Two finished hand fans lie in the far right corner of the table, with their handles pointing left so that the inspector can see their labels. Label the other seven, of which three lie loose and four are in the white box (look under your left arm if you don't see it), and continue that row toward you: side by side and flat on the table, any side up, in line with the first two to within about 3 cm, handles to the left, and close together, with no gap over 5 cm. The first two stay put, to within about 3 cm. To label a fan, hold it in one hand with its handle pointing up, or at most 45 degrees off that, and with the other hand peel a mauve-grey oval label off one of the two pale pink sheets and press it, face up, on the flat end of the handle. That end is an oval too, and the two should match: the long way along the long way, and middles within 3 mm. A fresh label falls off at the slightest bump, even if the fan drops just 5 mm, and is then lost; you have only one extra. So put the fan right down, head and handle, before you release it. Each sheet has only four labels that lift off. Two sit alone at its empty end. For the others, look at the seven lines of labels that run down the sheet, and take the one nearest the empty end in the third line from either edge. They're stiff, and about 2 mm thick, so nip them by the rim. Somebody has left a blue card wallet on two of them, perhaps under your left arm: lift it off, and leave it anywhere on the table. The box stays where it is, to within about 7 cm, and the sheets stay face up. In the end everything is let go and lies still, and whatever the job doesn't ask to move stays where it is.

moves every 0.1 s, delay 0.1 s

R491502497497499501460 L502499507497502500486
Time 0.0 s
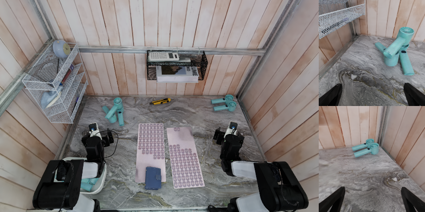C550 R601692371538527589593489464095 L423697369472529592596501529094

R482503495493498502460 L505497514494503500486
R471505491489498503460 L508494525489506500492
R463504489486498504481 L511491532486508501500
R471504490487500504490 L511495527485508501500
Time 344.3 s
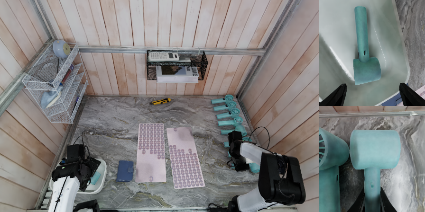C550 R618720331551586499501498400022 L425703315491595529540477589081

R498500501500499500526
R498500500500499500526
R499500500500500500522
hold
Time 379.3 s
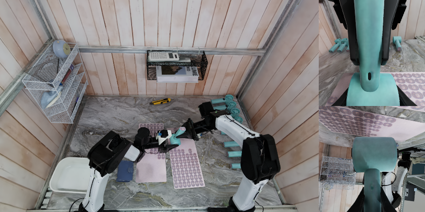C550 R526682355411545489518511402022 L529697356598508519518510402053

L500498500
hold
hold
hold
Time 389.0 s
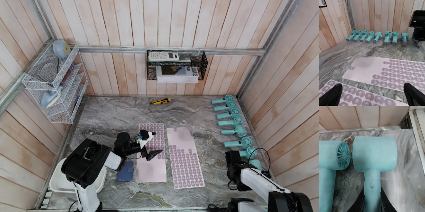C550 R619718311567574505502505400022 L505694353593513535535506407094

R499503511499500501490
R499503510499500501490
R498502510498500501490
R498503509498500501490
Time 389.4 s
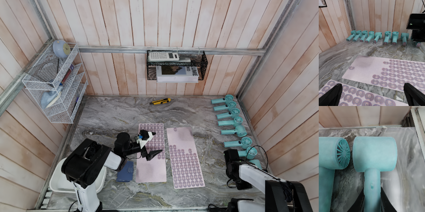C550 R619720312567574502502501400022 L505694353593513535535506407094

R498503507498500501490
R498506506497500502490
R497508504496500503490
R496510503495499504490
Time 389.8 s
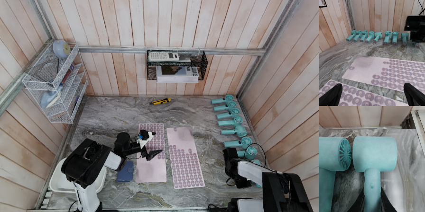C550 R620720313569572499501498400022 L505694353593513535535506407094

R500500500500500500490
R500500500500500500490
hold
hold
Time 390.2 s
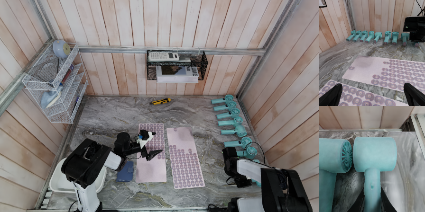C550 R621720314571571498501497400022 L505694353593513535535506407094

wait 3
R499502499
R499503499497500501490
R499503499
R499503499
R499503499498500501526
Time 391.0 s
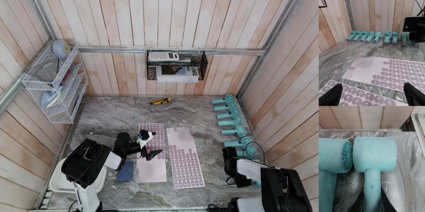C550 R621720314571571498501497400022 L505694353593513535535506407094

R499503499498500501526
R499503499499500501522
hold
hold
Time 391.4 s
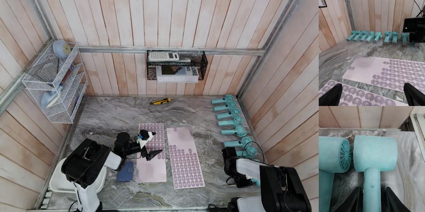C550 R621721313571571497501494400047 L505694353593513535535506407094

hold
R495492502503497501500
R492483502504494501500
R486468503507490501500
R481460501507487501500
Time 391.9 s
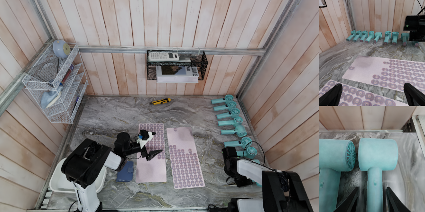C550 R620718315571571503504500400047 L505694353593513535535506407094

R476455504508487502500
R474453509509488502500
R474457512509491503500
R476461512508493503500
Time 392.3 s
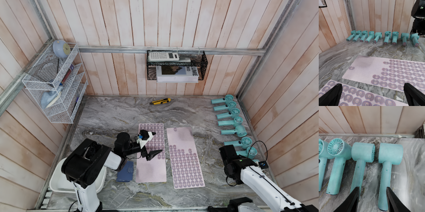C550 R612703320567570524519515403047 L505694353593513535535506407094

R483470508507496502540
R487476506506497501540
R494485502504499500529
R498490500502500500509
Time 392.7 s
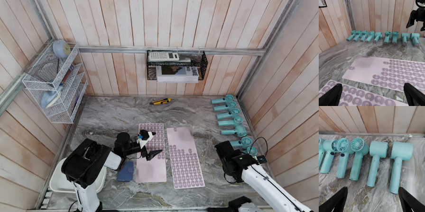C550 R605695324563570534525523406088 L505694353593513535535506407094

R501493500502501499505
R501494500
R500493501
R500493501
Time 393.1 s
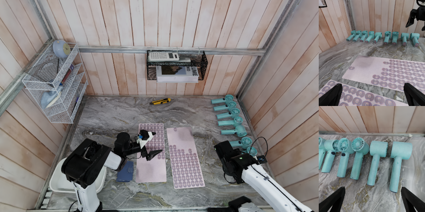C550 R605694323563570534525523406094 L505694353593513535535506407094

R501494502
R501496501
R501498500
hold
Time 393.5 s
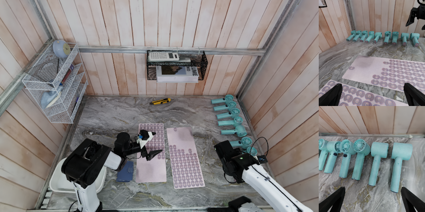C550 R605693324563569535525524406094 L505694353593513535535506407094

hold
hold
hold
hold
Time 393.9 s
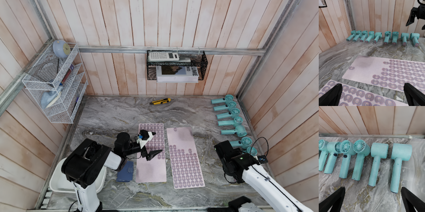C550 R605692323564569535525524406094 L505694353593513535535506407094

hold
hold
hold
hold
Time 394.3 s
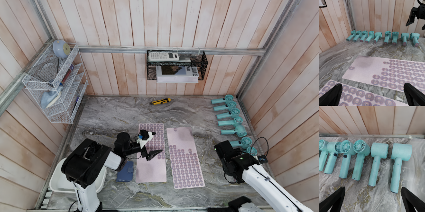C550 R605692323564569535525525406094 L505694353593513535535506407094

hold
hold
hold
hold
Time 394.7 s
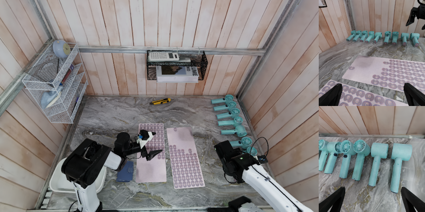C550 R605692324564569535525525406094 L505694353593513535535506407094

hold
hold
hold
hold
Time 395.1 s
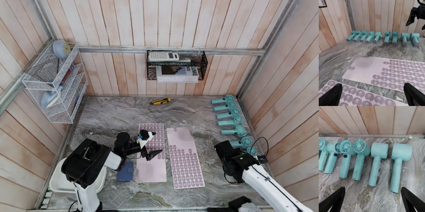C550 R605692324564569535525525406094 L505694353593513535535506407094

done
